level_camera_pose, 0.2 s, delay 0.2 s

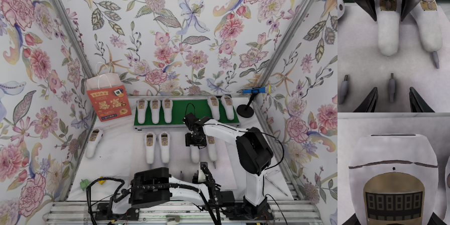R 140 838 466, -3 99 15, 100 2 2, 66. L 152 827 284, 2 61 79, 100 -1 -1, 45. Camera 875, -1 76 64, 100 1 0
R535709366497599515600502502066 L538707321502561579600499499045

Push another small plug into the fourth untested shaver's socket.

R537713364501599512600499498034 L537706321500560580600501499044
